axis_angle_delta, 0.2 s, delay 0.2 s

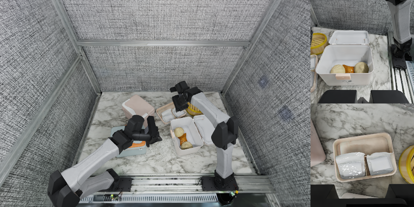R 414 -101 163, 41 18 -90, 36 -93 -2, 26. L 180 37 219, 15 -89 -43, -98 -17 2, 0. Camera -121 66 900, 63 -1 -77, -1 -100 0

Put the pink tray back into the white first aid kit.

right position: 3.5 0.8 -5.4; rotation: -0.14 0.16 0.98 5.1; gripper: 1.7
left position: 0.0 0.0 0.0; rotation: -0.32 -0.73 0.60 0.1
